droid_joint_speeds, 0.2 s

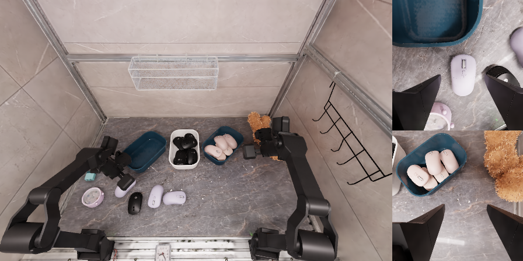R joints -10 82 74 -54 -7 -14, 343 -340 195, 47 5 -88, 11 -99 0, 65. L joints -2 86 58 -55 4 36, 275 283 83, 12 -8 -99, -62 -78 -1, 68. Camera -48 -56 803, 65 -1 -76, -1 -100 0

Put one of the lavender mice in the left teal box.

[0.00, 0.00, 0.00, 0.00, 0.00, 0.00, 0.23, 0.05, -0.11, -0.10, -0.04, 0.01, 0.05, 0.20]
